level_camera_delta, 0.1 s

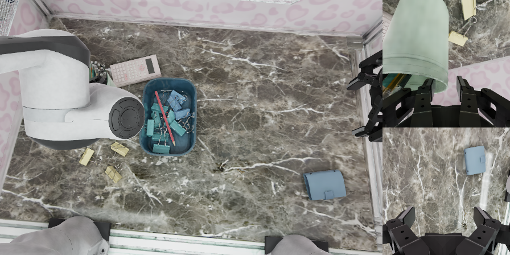R 316 442 163, -1 100 1, -6 1 -100, 85. L -300 598 261, -61 68 42, -56 0 -83, 32. Camera 754, 0 96 28, 100 0 0

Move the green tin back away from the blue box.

L499496499500501501468
